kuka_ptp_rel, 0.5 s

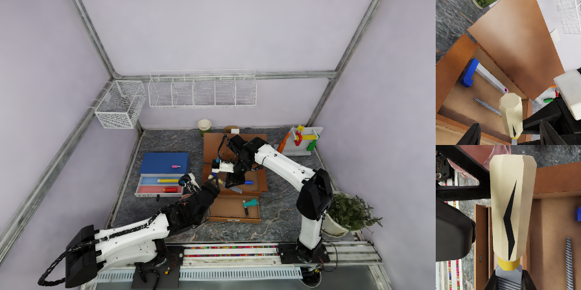R joints 39 110 99 -72 -31 -41, 248 10 166, -24 48 -84, 95 -7 -31, 20. L joints -62 58 33 -2 -40 -79, 237 79 198, 88 -31 -37, 15 -55 82, 54. Camera -115 52 888, 63 0 -77, -1 -100 -1

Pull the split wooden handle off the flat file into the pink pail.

R: GRIP(0.0)
L: PTP_REL {A1 1.82, A2 3.43, A3 0.32, A4 2.80, A5 1.14, A6 -0.37}
L: GRIP(54.3)
